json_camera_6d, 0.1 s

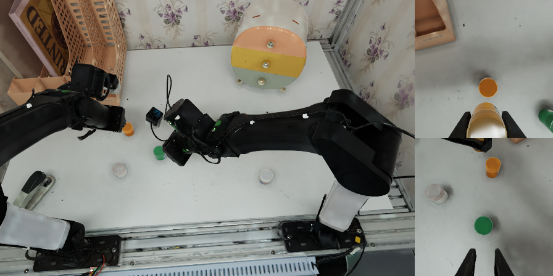R -106 22 725, -58 12 80, 49 -74 46, 20. L -261 -47 764, 8 8 99, 99 13 -9, 34. Camera 718, -1 -53 -85
{"right": {"position": [-0.106, 0.022, 0.725], "rotation": [-0.651, -0.660, -0.375, 0.486, -0.742, 0.462], "gripper": 0.020}, "left": {"position": [-0.261, -0.047, 0.764], "rotation": [0.135, -0.989, 0.066, 0.988, 0.129, -0.086], "gripper": 0.034}}

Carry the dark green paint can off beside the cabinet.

{"right": {"position": [-0.081, 0.027, 0.739], "rotation": [-0.612, -0.682, -0.401, 0.518, -0.729, 0.448], "gripper": 0.000}, "left": {"position": [-0.257, -0.051, 0.787], "rotation": [0.137, -0.988, 0.071, 0.988, 0.131, -0.086], "gripper": 0.000}}
